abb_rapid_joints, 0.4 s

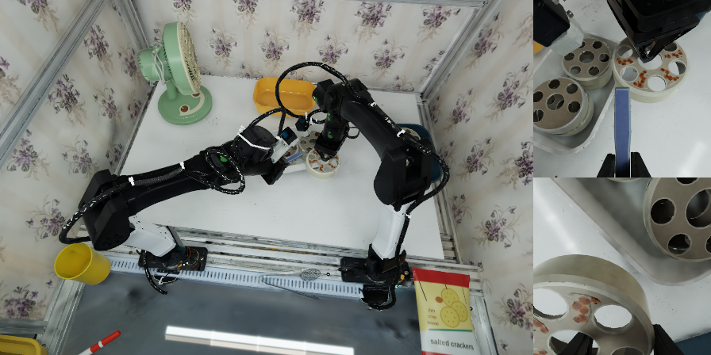R joints 24 113 103 -83 1 -36, 324 -150 143, -2 -2 -100, 88 -47 -1, 42. L joints -53 78 58 -19 1 0, 249 -14 190, 47 -60 -64, -78 -62 0, 10. Camera -196 8 894, 49 3 -87, 7 -100 0
T_ROB_R: MoveAbsJ [24.3,113.0,103.3,-83.4,1.5,-36.2], vmax, fine, tool0;
T_ROB_R: g_MoveTo 41.7;
T_ROB_L: MoveAbsJ [-52.7,78.5,57.6,-18.5,1.3,-0.3], vmax, fine, tool0;
T_ROB_L: g_MoveTo 9.9;

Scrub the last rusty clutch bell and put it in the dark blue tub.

T_ROB_R: MoveAbsJ [24.1,111.9,103.4,-83.9,1.0,-36.3], vmax, fine, tool0;
T_ROB_R: g_MoveTo 0.0;
T_ROB_L: MoveAbsJ [-52.8,78.4,57.8,-17.7,1.5,-0.1], vmax, fine, tool0;
T_ROB_L: g_MoveTo 0.0;
